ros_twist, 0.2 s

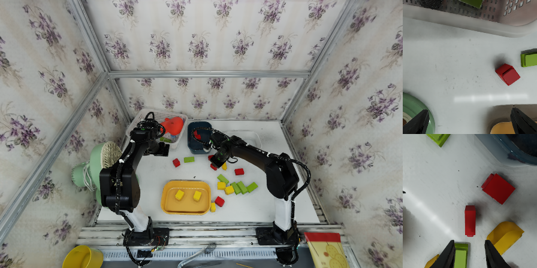R 348 -32 74, 17 19 -97, 73 -68 0, 32. L 369 287 141, 26 -1 -97, -5 -100 0, 89. Camera -123 64 889, 64 -1 -77, -1 -100 1

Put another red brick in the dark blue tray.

right_twist: {linear: {x: 0.003, y: -0.001, z: -0.007}, angular: {x: 0.00, y: 0.00, z: 0.00}}
right_gripper: {position: 0.033}
left_twist: {linear: {x: 0.000, y: 0.000, z: 0.000}, angular: {x: 0.00, y: 0.00, z: 0.00}}
left_gripper: {position: 0.089}
